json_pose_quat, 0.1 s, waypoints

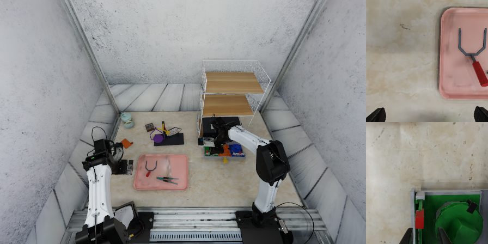R 342 -113 79, 4 29 -96, 100 -5 2, 26. L 198 365 157, 32 0 -95, 1 -100 0, 93. Camera -135 56 890, 66 0 -75, -1 -100 0
{"right": {"position": [0.342, -0.113, 0.079], "rotation": [0.094, -0.717, -0.681, -0.114], "gripper": 0.026}, "left": {"position": [0.198, 0.365, 0.157], "rotation": [0.001, 0.987, 0.006, 0.163], "gripper": 0.093}}

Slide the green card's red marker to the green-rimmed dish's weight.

{"right": {"position": [0.340, -0.106, 0.080], "rotation": [0.097, -0.721, -0.678, -0.104]}, "left": {"position": [0.198, 0.365, 0.156], "rotation": [0.004, 0.987, 0.009, 0.161]}}
